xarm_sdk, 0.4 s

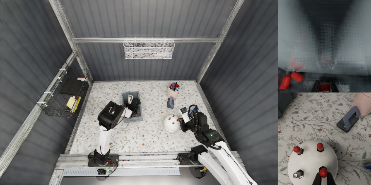R 216 -225 150, 70 31 -65, 43 -90 4, 8. L 471 135 15, 85 16 -51, 18 -98 -1, 18. Camera -139 62 887, 64 0 -77, -2 -100 -1
right.set_servo_cartesian([216.0, -225.2, 150.3, 176.6, -49.5, 28.0])
right.set_gripper_position(73)
left.set_servo_cartesian([470.8, 134.9, 15.5, -178.9, -59.4, 9.5])
left.set_gripper_position(157)

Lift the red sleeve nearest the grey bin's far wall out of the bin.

right.set_servo_cartesian([216.6, -223.9, 141.6, 176.5, -50.0, 28.5])
right.set_gripper_position(37)
left.set_servo_cartesian([470.8, 134.8, 15.5, -178.9, -59.4, 9.5])
left.set_gripper_position(106)
